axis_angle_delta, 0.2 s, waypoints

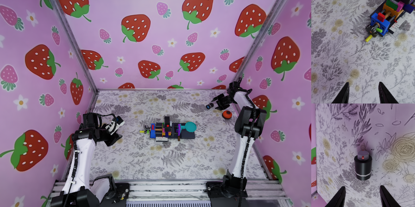R 537 -375 72, 40 31 -86, -73 -46 -51, 52. L 248 271 176, 47 -43 -77, -74 -66 -8, 44. Camera -123 66 883, 64 0 -77, -1 -100 0

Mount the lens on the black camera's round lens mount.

right position: 0.5 -0.4 -0.4; rotation: -0.87 -0.25 -0.43 1.4; gripper: 5.1
left position: -0.7 -0.2 0.9; rotation: -0.74 0.27 -0.62 7.0; gripper: 4.5
